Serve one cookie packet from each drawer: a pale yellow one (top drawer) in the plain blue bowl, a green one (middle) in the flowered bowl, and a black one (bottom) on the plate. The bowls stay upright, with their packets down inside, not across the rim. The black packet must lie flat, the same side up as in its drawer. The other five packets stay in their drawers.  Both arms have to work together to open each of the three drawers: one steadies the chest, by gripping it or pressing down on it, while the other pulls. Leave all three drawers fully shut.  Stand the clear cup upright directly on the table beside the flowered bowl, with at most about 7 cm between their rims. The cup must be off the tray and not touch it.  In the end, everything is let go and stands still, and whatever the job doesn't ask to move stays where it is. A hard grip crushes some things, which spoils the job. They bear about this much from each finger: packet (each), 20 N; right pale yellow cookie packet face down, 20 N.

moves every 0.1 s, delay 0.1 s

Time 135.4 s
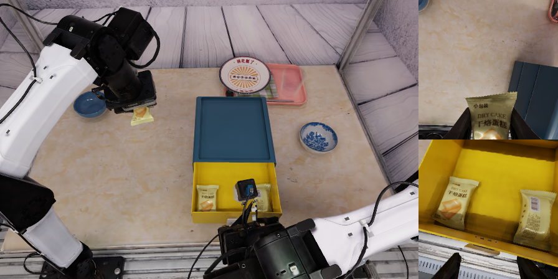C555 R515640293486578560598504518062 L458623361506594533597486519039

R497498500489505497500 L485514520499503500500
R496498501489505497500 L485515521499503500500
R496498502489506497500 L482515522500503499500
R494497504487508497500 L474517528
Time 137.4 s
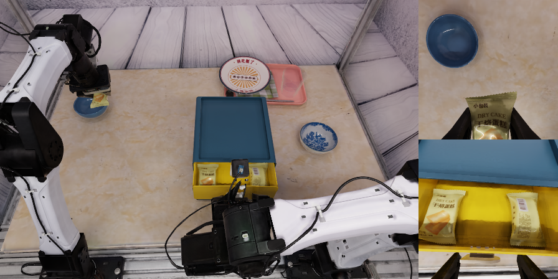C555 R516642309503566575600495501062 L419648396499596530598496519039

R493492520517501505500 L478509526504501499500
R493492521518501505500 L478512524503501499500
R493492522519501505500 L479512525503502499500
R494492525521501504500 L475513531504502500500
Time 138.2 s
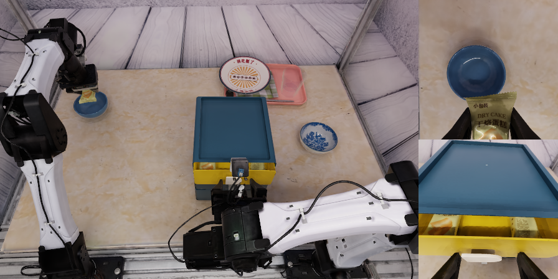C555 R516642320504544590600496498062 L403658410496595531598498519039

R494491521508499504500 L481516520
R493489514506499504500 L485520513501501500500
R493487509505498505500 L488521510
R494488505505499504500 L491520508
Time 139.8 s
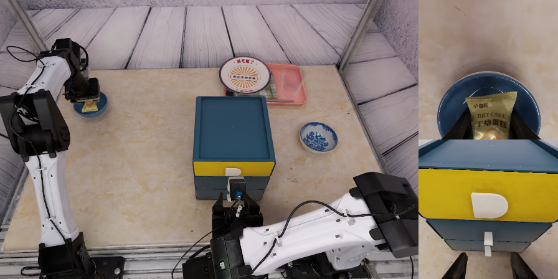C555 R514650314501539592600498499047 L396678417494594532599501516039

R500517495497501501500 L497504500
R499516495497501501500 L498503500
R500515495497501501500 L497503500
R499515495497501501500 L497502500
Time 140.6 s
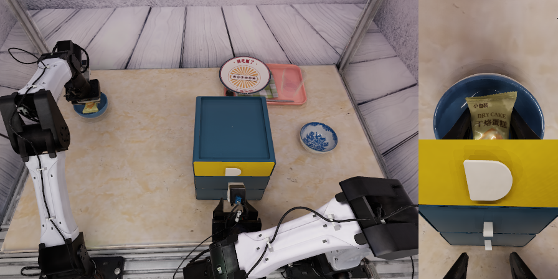C555 R514656313502541591600499498045 L396679417494594533599501516039

R501506496 L497500500
R501506497 L498500500
R501506497 L498499500
R501505497 L499498500
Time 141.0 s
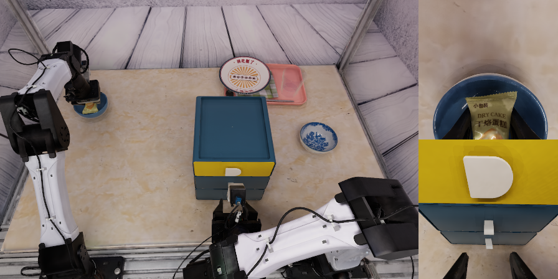C555 R514657313502541591600500498045 L396680417494594532599501517039

R501503498 L500496501
L501495501
L501494502
L501495501
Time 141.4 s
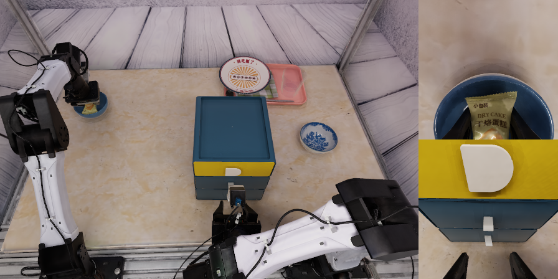C555 R514658312502542591600500498045 L395681417494594532599501517039

L501495501
L501495501
L501495501
L500495501
L500495501
L500495501
L500496500
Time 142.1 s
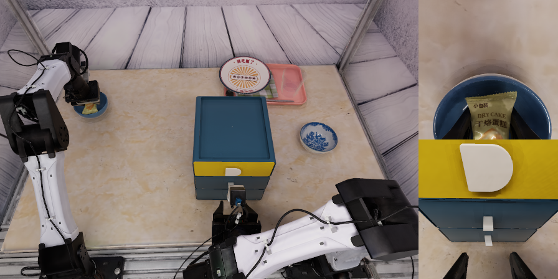C555 R515658312502543590600500498045 L395681417494594533599500517039

L500497500
hold
hold
hold
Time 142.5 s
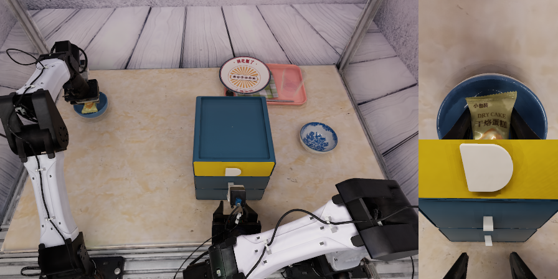C555 R515658312502543590600500498045 L395679417494594534599500517039

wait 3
L500501500500500500519
L500502500499500500519
L500502500499500500512
hold
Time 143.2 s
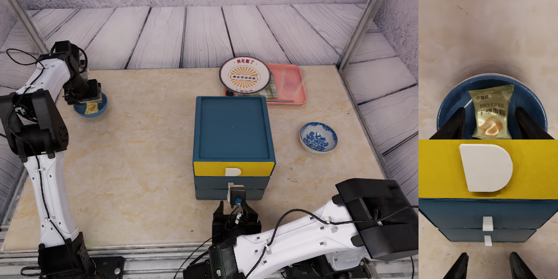C555 R515658312502542591600499498045 L395679417494594534599500517057

hold
L500503500
L500488500
L500473499
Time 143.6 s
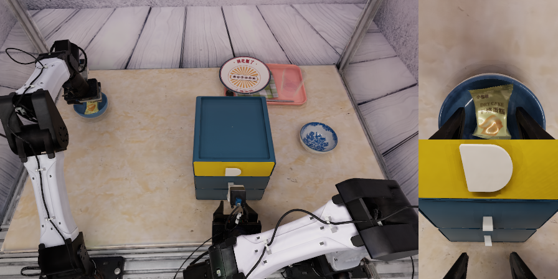C555 R515658312502542591600499498045 L395678418494594534599500517057

L504465497499503500500
L509469491497506500500
L524477478495510499500
L538476470495514499500
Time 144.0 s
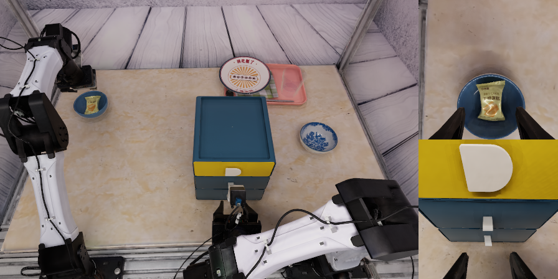C555 R515658312502542591600499498045 L395665419494593538599500516057

L544474468496514500495
L548470472499514500495
L545473476501512500500
L530487480499509500500
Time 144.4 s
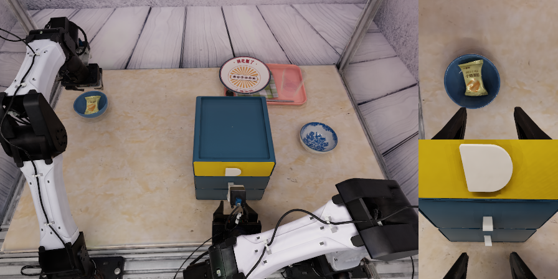C555 R515658312502542591600499498045 L407656411499593536600500505053

L527491481498508500500
L529492480498508500500
L535489474498509501500
L531489478499508501500
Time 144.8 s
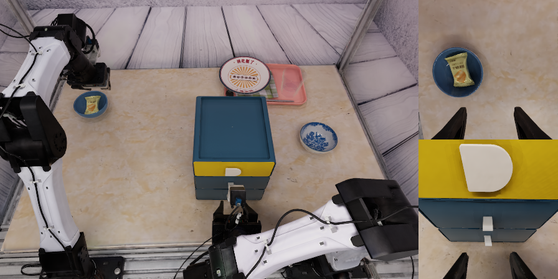C555 R515658312502542591600499498045 L416652406501594535600499498053

L531485479500508501500
L530486479500507501500
L534489474499507501500
L527493478498506501500
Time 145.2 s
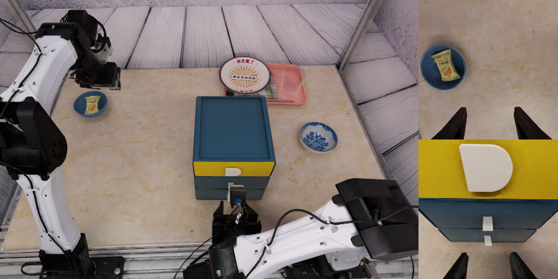C555 R515658312502542591600499498045 L426646400504593537600499490053

L528491478499506501500
L527490477499505501500
L531490473499506501500
L533488472499506501500
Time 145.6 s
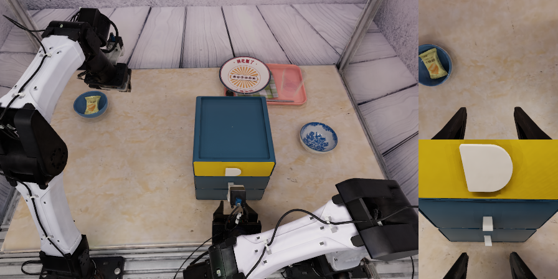C555 R515658312502542591600499498045 L436641395508593537599499483053

L533488473499506501500
L532490473499505502500
L531491472499505502500
L531491472499506502500
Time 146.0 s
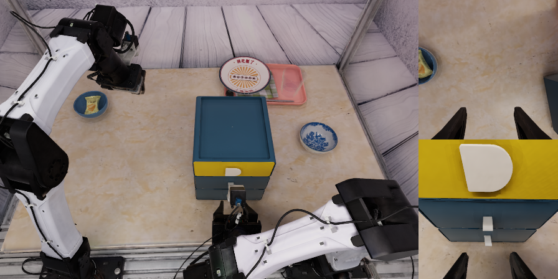C555 R515658312502542591600499498045 L449636388512592537597498475053

L531491472499505502500
L531492472499505502500
L532491473500505503500
L522492480500503502500
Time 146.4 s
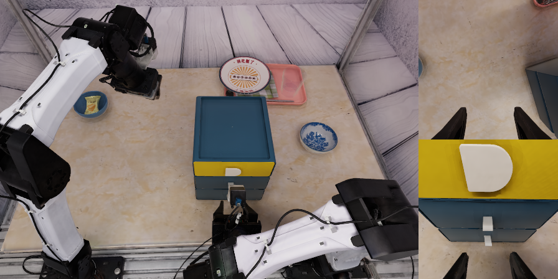C555 R515658312502542591600499498045 L461632380515592535595498467053

L522489482501503502500
L524487481502503501500
L530485478503504502500
L524489481502504502500
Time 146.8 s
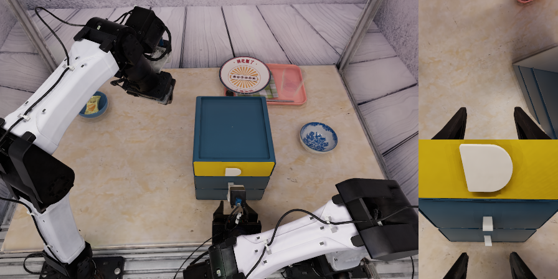C555 R515658312502542591600499498045 L470630374516592534593498462053

L524489482502503501500
L524490482501503502500
L530490480502503502500
L525495484501503502500
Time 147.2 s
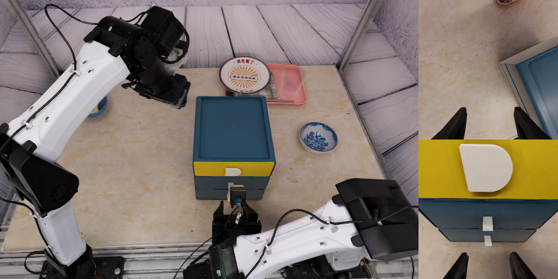C555 R515658312502542591600499498045 L480624367520591536590497457053

L526504485499503503500
L527508485498503505500
L534506484499504505500
L528507485500504504500
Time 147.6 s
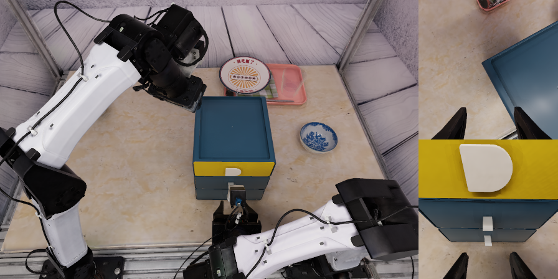C555 R515658312502542591600499498045 L490620361523590536588497452053

L527509485500505504500
L526511485500505504500
L530511486501506504500
L527520488501507504500
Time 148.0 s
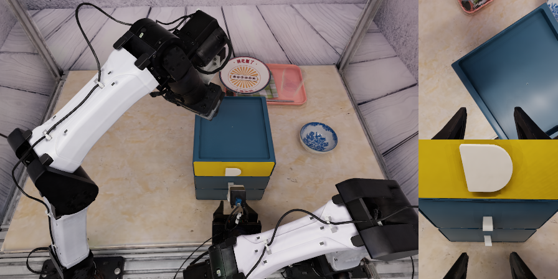C555 R515658312502542591600499498045 L500620355526590535584497446053

L519527493500506504500
L512530499501505503500
L508519502502504501500
L507509503504503499500
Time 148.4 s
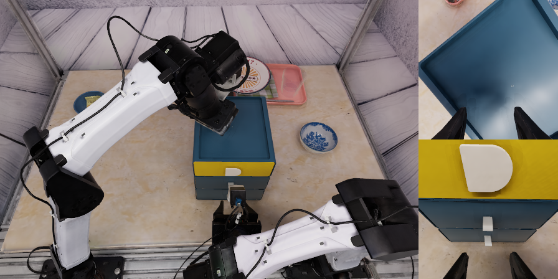C555 R515658312502542591600499498045 L505628351523592530581499441053

L506502504505502497500
L504505502504502498500
L503506502503502499500
L503507502503502499500
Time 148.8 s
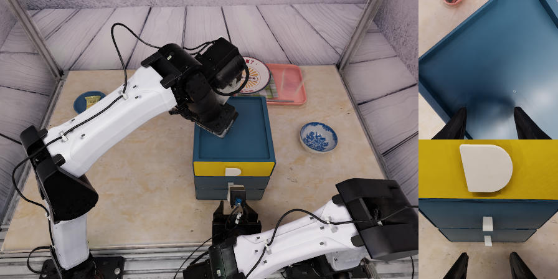C555 R515658312502542591600499498045 L506630352525592531580499441053

L503508502503502500500
L503509501503502500500
L502511501
L502510502
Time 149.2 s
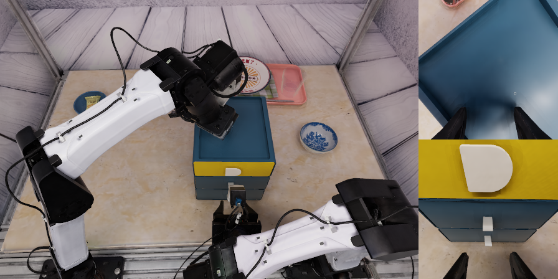C555 R515658312502542591600499498045 L506631352526591533580498441053

L502510502
L502511501501502502500
L502511501501502502500
L502511501501502503500
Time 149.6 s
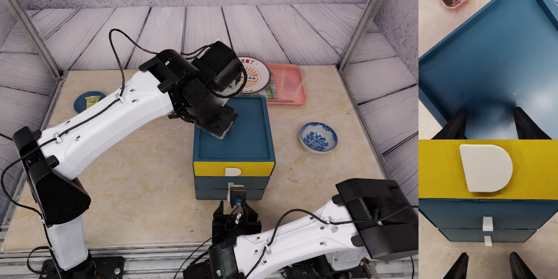C555 R515658312502542591600499498045 L506631352527590534580498440053

L501510501500501503500
L501510500499501503500
L501510500499500503500
L500510500
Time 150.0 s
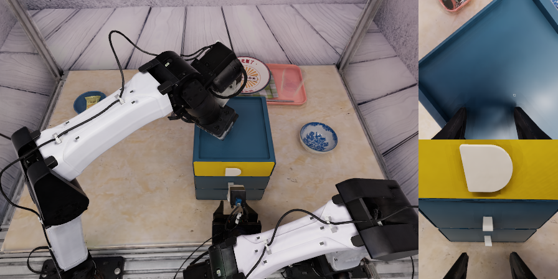C555 R515658312502542591600499498045 L506631352528590535580499439053

L500510500
L500509500
L500509500
L500509499498500502500
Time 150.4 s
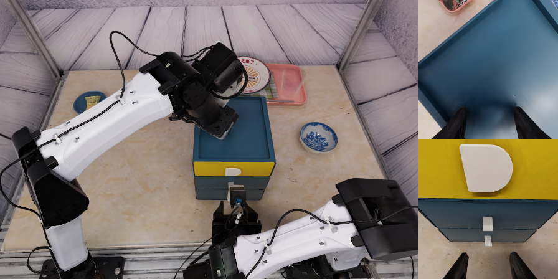C555 R515658312502542591600499498045 L506631353527589535580500439053

R500501511503500500500 L500509499
R499503522506500500500 L500509499
R498503525507500500495 L500509499497500502500
R494501523506499501495 L500509499497500502500
R491499518504498502494 L499509499497500502500
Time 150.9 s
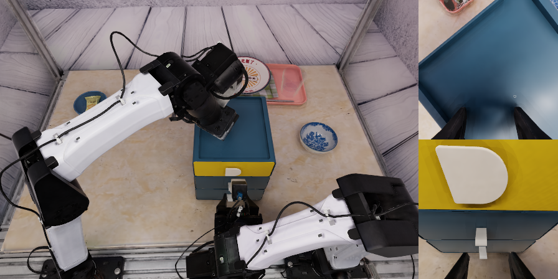C555 R517659318505538592600497496042 L506631353527589536580500439053

R492499516502498502494 L499509499497500502500
R492499510501498502494 L500509499497500502500
R492500505501498502494 L500509499497500502500
R492500502501498502494 L500509499497500502500
